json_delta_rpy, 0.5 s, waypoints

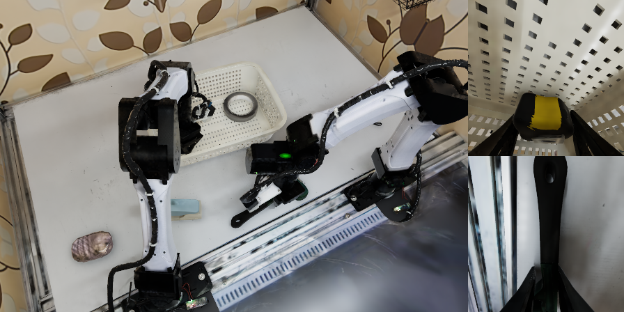R 93 -27 16, -3 18 -98, 99 13 0, 29. L 357 127 25, -5 17 -98, -96 -28 0, 67. Camera -167 217 811, 45 -23 -86, -45 -89 0

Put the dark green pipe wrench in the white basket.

{"right": {"position": {"x": 1.8, "y": 0.6, "z": 10.7}, "rotation": {"roll": 0.2, "pitch": -0.5, "yaw": 0.0}, "grip": 0.13}, "left": {"position": {"x": -0.9, "y": 0.3, "z": 35.5}, "rotation": {"roll": -0.1, "pitch": -0.5, "yaw": 0.4}, "grip": 0.89}}
